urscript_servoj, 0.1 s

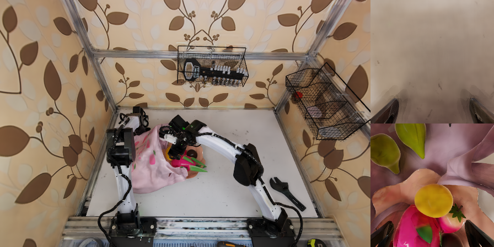R joints 49 135 127 -59 -9 -19, 338 129 117, 13 39 -91, 94 -34 -1, 92. L joints 3 130 98 -45 3 11, 479 326 19, 21 -3 -98, -14 -99 0, 86. Camera -140 83 917, 63 -1 -77, 0 -100 1
servoj([0.8554, 2.3648, 2.2108, -1.0281, -0.1583, -0.3287]) # right
rq_move(3) # right
servoj([0.0473, 2.2632, 1.7052, -0.7913, 0.0466, 0.1946]) # left
rq_move(19) # left

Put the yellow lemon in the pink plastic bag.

rq_move(0) # right
servoj([0.0484, 2.2638, 1.7078, -0.7786, 0.0457, 0.1919]) # left
rq_move(18) # left
